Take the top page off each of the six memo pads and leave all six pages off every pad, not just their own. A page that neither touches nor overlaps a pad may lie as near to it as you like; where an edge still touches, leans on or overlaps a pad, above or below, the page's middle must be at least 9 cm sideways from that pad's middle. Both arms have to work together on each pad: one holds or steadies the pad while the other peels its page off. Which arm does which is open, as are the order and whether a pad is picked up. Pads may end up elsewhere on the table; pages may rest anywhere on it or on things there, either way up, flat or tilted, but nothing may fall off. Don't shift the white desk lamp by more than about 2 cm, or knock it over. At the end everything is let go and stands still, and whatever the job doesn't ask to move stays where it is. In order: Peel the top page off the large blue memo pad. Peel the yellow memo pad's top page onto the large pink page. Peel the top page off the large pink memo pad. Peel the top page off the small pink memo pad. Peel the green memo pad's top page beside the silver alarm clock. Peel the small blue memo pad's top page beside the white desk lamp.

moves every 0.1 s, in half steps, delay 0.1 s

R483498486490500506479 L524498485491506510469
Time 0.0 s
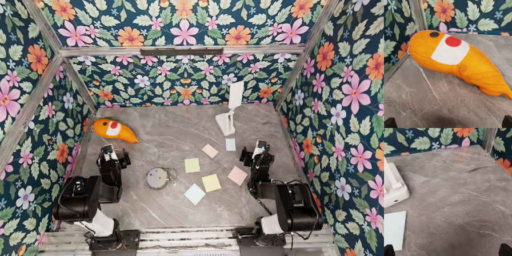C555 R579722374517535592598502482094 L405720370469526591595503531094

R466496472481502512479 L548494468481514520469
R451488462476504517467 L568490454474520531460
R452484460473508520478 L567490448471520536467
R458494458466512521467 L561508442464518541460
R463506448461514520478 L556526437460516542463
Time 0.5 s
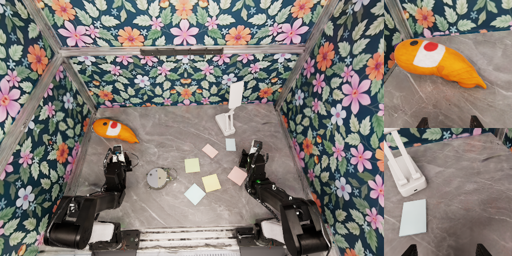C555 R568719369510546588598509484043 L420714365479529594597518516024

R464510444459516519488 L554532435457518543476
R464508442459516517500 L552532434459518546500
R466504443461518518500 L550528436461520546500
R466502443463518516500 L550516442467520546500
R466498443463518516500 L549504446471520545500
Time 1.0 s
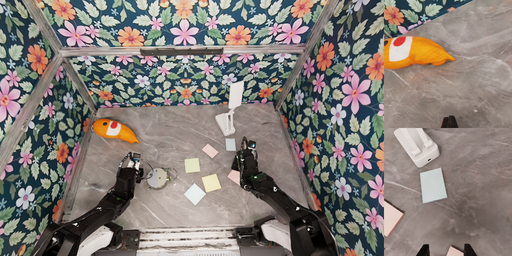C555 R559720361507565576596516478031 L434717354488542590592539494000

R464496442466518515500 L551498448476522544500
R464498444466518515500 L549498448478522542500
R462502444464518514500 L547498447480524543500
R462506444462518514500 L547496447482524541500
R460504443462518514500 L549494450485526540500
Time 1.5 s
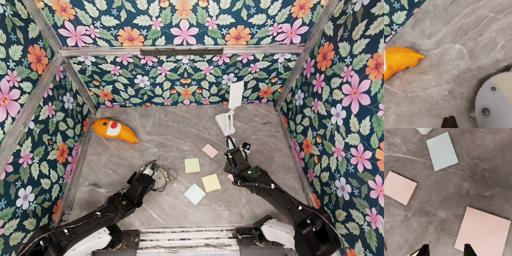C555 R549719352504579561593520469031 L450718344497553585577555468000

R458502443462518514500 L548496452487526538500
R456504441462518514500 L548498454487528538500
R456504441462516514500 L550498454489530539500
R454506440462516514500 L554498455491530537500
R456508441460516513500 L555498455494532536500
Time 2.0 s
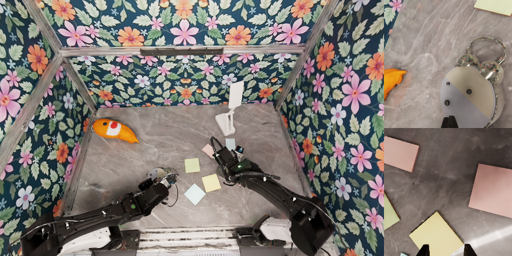C555 R538720342499592540588520457031 L466720332507562578551565444000

R454510442460516513500 L555500457496534534500
R454512442460516511500 L555502459499534533500
R452512442460516511500 L557506460499536531500
R453516444461516509500 L560510461500538529500
R453518444461516509500 L562512461502540527500
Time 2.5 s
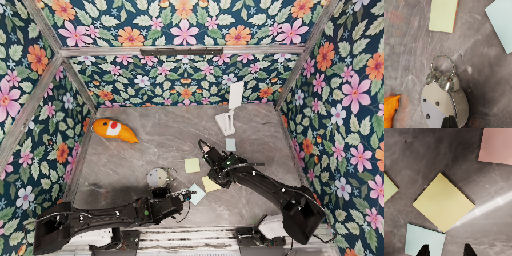C555 R529724334494598521583517447031 L478723322514567573525569432000

R455522446461516509500 L565518460502542525500
R457526447461516509500 L571524459501544523500
R460526452463514508500 L570524463502542519500
R463522457468512507500 L564520470503538515500
R465516465472510506500 L557512474504534509500
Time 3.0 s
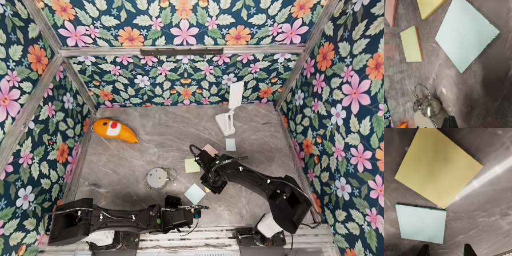C555 R521730325489599500578508438031 L489730313521571568494570429000

R474506478480508506500 L542502485503522505500
R479502483485508505500 L538500486503520503500
R483502484487506503500 L536500488503518503500
R484504482485506501500 L534502487501516504500
R486506482487504501500 L531502489501514504500
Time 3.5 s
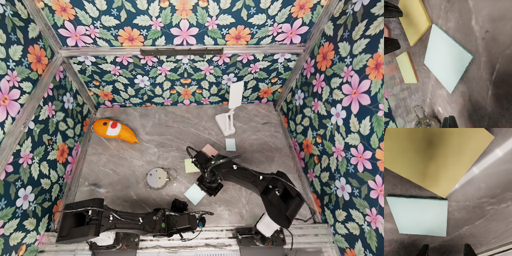C555 R516733322485598491575505434031 L495734310527571565480570431000

R487504485487504501500 L529500490501514502500
R487502487490502500500 L527498490501514502500
R489504485488502499500 L525500489501512502500
R489504485488502499500 L523502489501512502500
R493500488490502500500 L520498492502508500500
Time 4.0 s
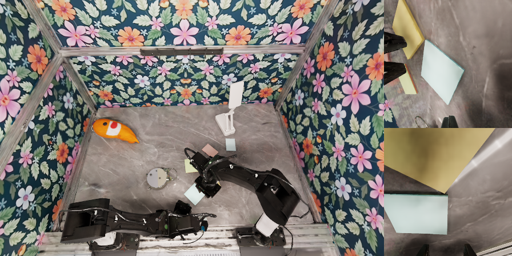C555 R514735321484598486574502433031 L498735308530572563474570433000

R496496491494502499500 L515494495502506500500
R497494493 L513492499
R499494494 L511494498
R499494494 L511494498
R499494494 L511494498
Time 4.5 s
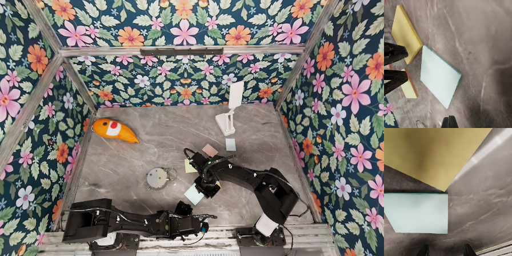C555 R513735320483597484573502432031 L500736307531572562472570434000

R502496492 L508494500
R504498493 L504496499
R506500493
R503500497
L496502501
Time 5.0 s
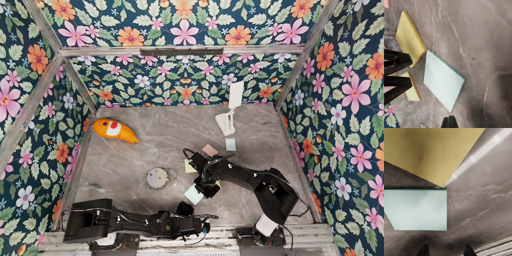C555 R513734319484597483573500432031 L501735307532571562472570435000

L496502501
L496502501
L496502501
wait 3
R494518501
R487534501
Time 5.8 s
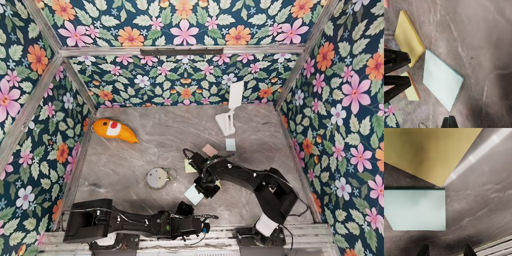C555 R513735319484597483573500432031 L501735307532571562471570435000

R481550502
R481558502500502500500
R490552500
R496544501
R500528500
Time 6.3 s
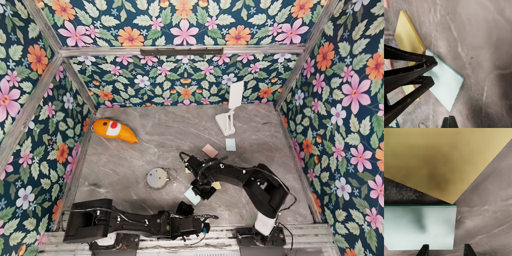C555 R510743319485597482573498432031 L501735307532571562471570435000

R502516500
R504512499
R507510497
R507510496
R510510494
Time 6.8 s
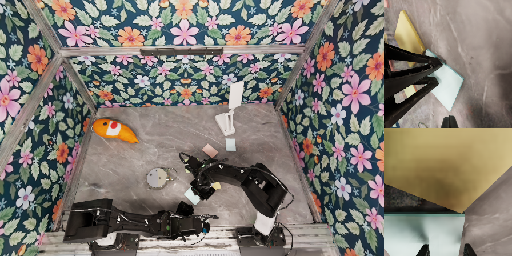C555 R509744320484597483573500432031 L501735307532571562471570435000

R507508496500502500470
R505506497500502500470
R504504499500502500487
R504502501500500500494
R504502501500500500493
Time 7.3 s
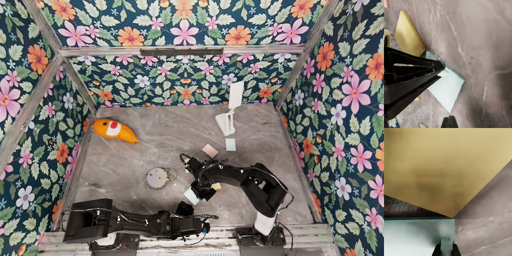C555 R510745319484597481573499431008 L501735307532571562471570435000

R504502501500500500493
R502476500
R500450502
R490428510
R479408520
R471414528
R478436524
R489456514
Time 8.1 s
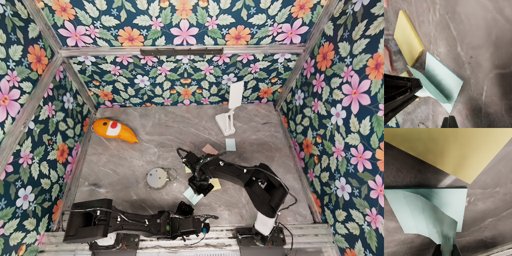C555 R506736322483597482573500431008 L501735307532572562471570435000

R494470509
R489474512
R486476515
R484478515
R487480513
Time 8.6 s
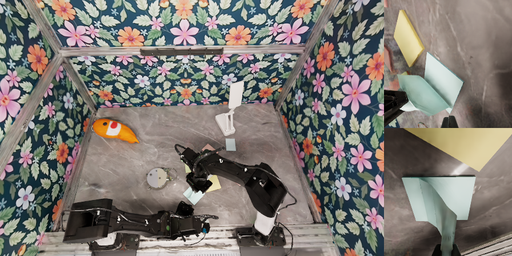C555 R504732324483597482573500431008 L501735307532572562471570435000

R491484510
R494486507
R497488505
R496488507
R494488507
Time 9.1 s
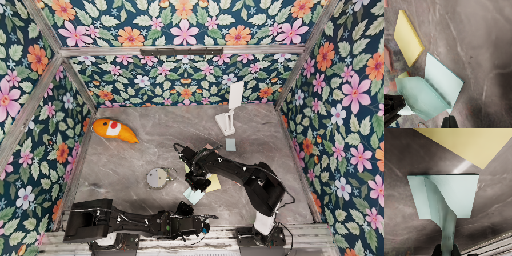C555 R504731324484597482573499431008 L501735307532572562471570435000

R494490507
R499494504
hold
hold
hold
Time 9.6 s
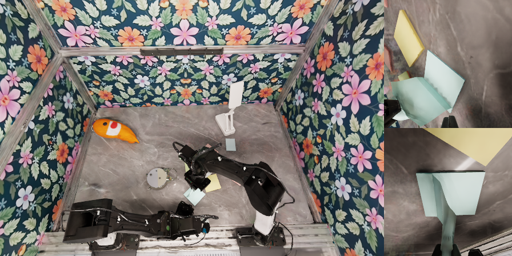C555 R503730325484597482573499431008 L501735307532571562471570435000

hold
hold
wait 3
R495508503 L504508519
R492518506 L506516538
R482516516 L509524551
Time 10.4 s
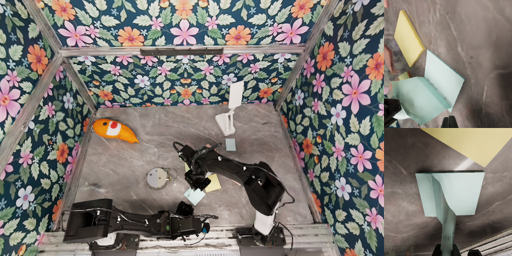C555 R503730325484597481573499431008 L501735308532571563471570435000

R471510526 L514532555
R474502525 L519532550497506497500
R484498515 L526530547497508495500
R497500503 L529526542497508495500
R495500495 L539522536498508491500
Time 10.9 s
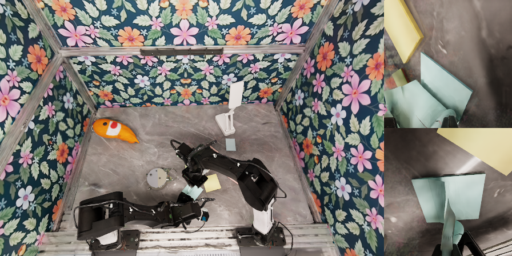C555 R500732329485597483572499431008 L500742319527572564471570434000

R495500495 L535522516498510491500
R495500495 L532522503498508491500
L528516496498508491500
L520520492497506493500
L512520491497506497500
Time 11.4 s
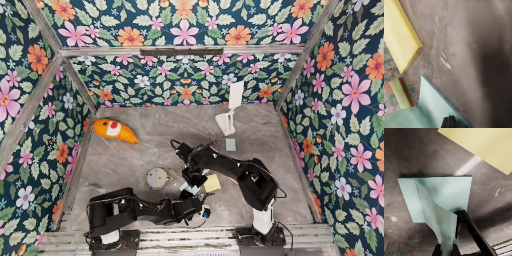C555 R500732329484597482572499431008 L502746323530571564472571435000

L509518490494506499500
R500484498 L506518491494506501500
R500470498 L504518491494506501500
R500456498 L505518489494506501500
R501448496 L505518489494506501500
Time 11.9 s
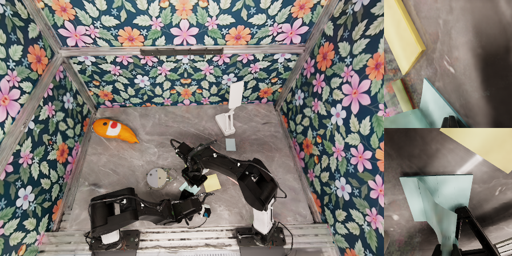C555 R500731329484597483572500431008 L503746323531569565473572436000

R505442495 L502518490493504503500
R506438493 L500518490493504504500
R506438493 L498518489493504504500
R508442494 L496518489493504504500
R533454483 L494518490492504506500
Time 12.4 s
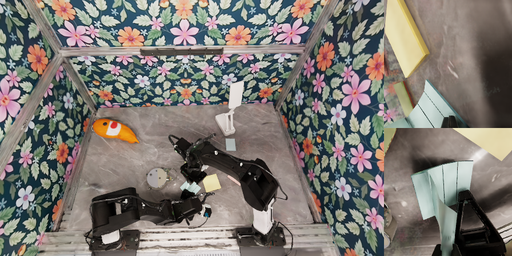C555 R499724330485597482572499431008 L504746324532568566474573437000

R558464472 L494516490492504506500
R578470465 L496488491492504506500
R587476463 L496460491492504506500
R586480464 L493438486493502504500
R583488470 L491418484
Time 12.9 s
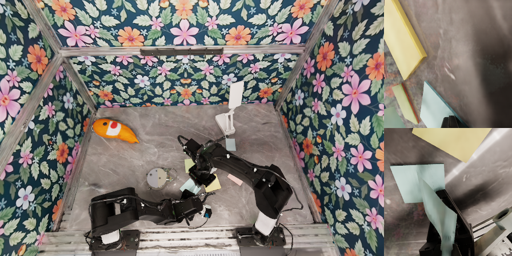C555 R511720324484597481572499431008 L503745321531573561469568434000

R585494470 L496410493503496495500
R585498470 L506406501509494490500
R583504470 L521428507511492488500
R581510469 L534448512511492488500
R574526472 L546460515511492486500
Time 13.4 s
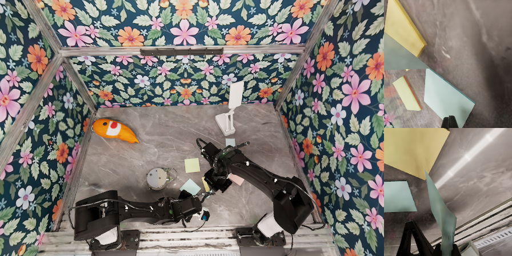C555 R525720319483597481571499430008 L501739318530576557465565432000

R567538475 L549468520511490486500
R558550472504496501493 L549472520511490486500
R550556470506496501493 L553468520514490485500
R546556468510496502493 L555464519514490485500
R544556469510496502493 L557464521514490483500
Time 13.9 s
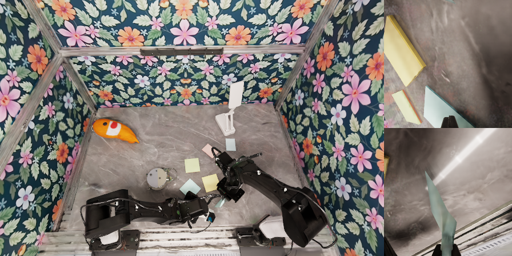C555 R538730311485596478572495430008 L507742317529578556463563432000

R543554473510496502493 L559462522514488483500
R543556473510498502493 L556464523516488483500
R538550478510498502493 L546460523516488483500
R533544483510498502493 L531456524516490485500
R519520496510496502523 L523452526516488485500
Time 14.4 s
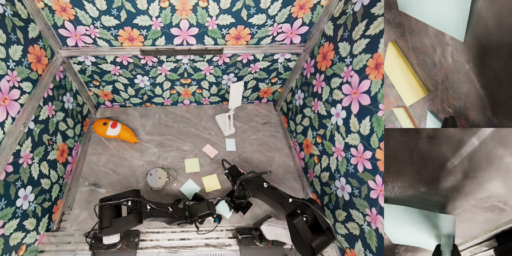C555 R547742302484596479572496430008 L514744316529578556463563431000

R512504503510496502523 L521450525516488483500
R507470506508496500518 L521450525516488483500
R507444504506498499500 L521452525516490485500
R490442524505512497500 L519454523514492485500
R473452545503524497500 L516460518511494486500
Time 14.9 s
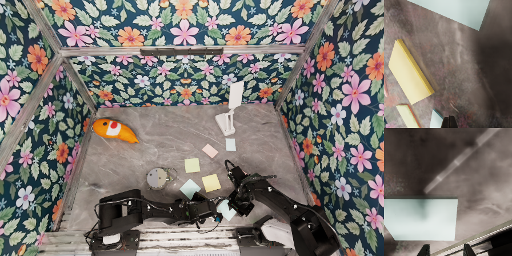C555 R547738304482597482573501431030 L515742318529576559466566432000

R463472555499534494500 L510472510508496492500
R455484559497540493500 L505478505504498493500
R450490566501542494500 L503484503
R444492573505544497500 L504490501
R461494555505534497500
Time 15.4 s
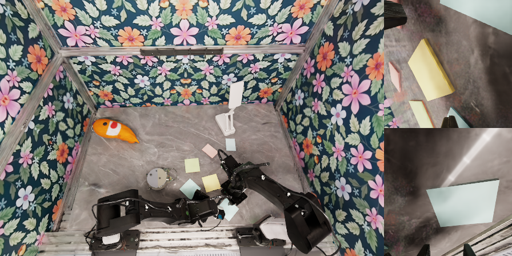C555 R539734314481597484559498419030 L517738320532571563471570435000

R464500551504532499500 L497506497
R468502548504530499500 L496506499
R466504550504528499500 L496506499
R475500539504522499500 L497506497
R478502534506518499500 L499506498
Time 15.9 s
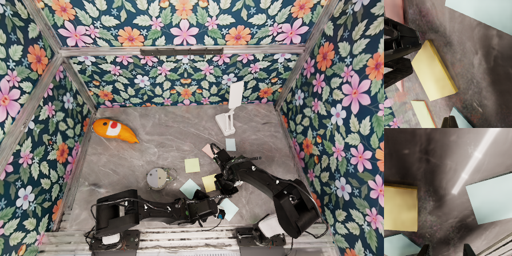C555 R531735323479597488542498409030 L517737320532571563472570435000

R481504530504516499500 L499506498
R481506528504516499500 L497506497
R483504529504514499500 L499506498
R484502525504514499500 L499506498
R486502525504512499500 L499506498
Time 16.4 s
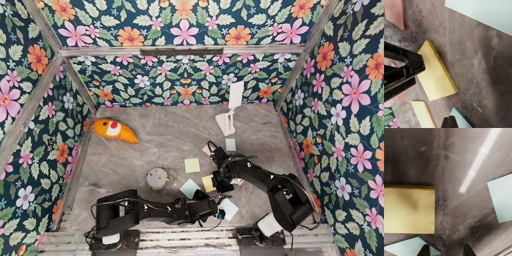C555 R528736326478597489536498407030 L517737320533571563472570435000

R486504524504512499500 L499506498
R486504524504510499500 L496504499
R490502518504508499500 L496504499
R492498515504506499500 L496504499
R495496511504504499500 L496504499
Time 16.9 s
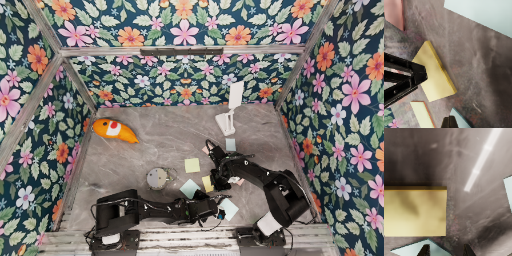C555 R526738329477597490530498405030 L517737320533571562472570434000

R498496510 L496504499
R498496510 L496504499
R498496510 L496504499
R498496508 L498504500
R501498506
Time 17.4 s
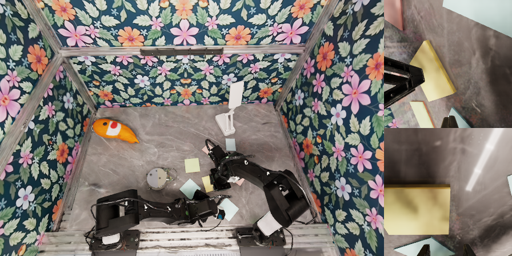C555 R526737329476597491530499404030 L517738320533571562472570434000

hold
hold
hold
hold
hold
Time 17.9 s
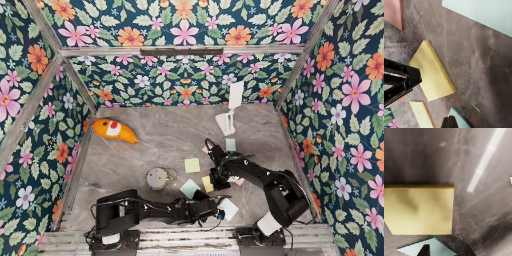C555 R526737330477597492529499404030 L517738319532571562472570434000

R501522502
R505544505
R505552503
R509550498
R507530496
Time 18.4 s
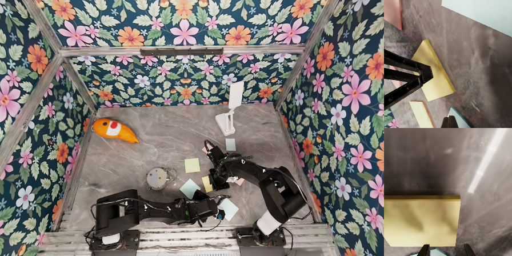C555 R526743331477597492529499404030 L517738319532571562471570434000

R506518499
R507512496
R510512492
R512512491
R513512489
